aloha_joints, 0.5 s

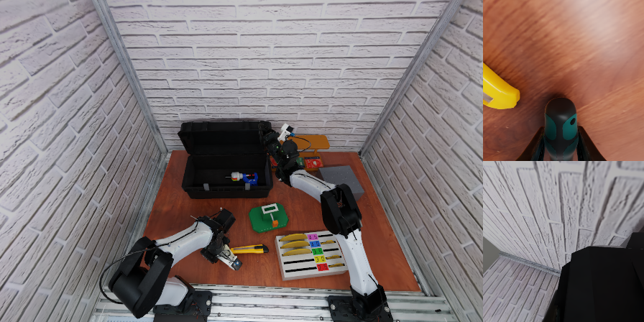R joints 28 138 110 46 -4 82, 610 28 311, 81 50 30, 33 3 -94, 7. L joints -31 81 38 -47 0 93, 166 201 20, 0 1 -100, -82 57 1, 29. Camera -91 82 894, 65 3 -76, 3 -100 -2
[-0.548, 1.406, 0.658, -0.823, -0.003, 1.627, 0.32, 0.491, 2.404, 1.912, 0.809, -0.066, 1.432, 0.08]

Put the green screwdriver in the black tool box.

[-0.446, 1.376, 0.980, -1.038, -0.020, 1.593, 0.00, 0.490, 2.402, 1.912, 0.797, -0.072, 1.433, 0.07]
